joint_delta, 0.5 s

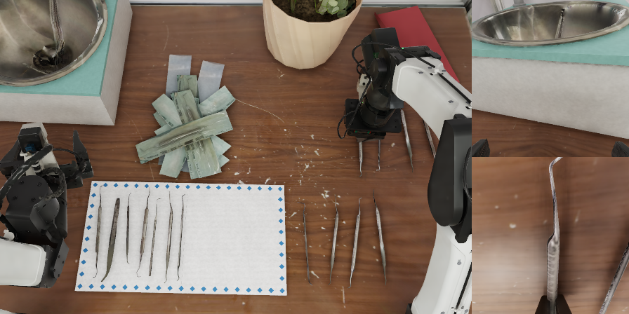R joints 5 123 91 -55 -1 10, 404 -272 14, -2 0 -100, -8 -100 0, 6. L joints -5 92 10 70 -18 2, 354 327 96, 95 22 -21, 20 -97 -10, 92. Camera -2 -1 850, 40 -1 -92, -1 -100 1

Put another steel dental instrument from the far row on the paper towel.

R559427524408499559494
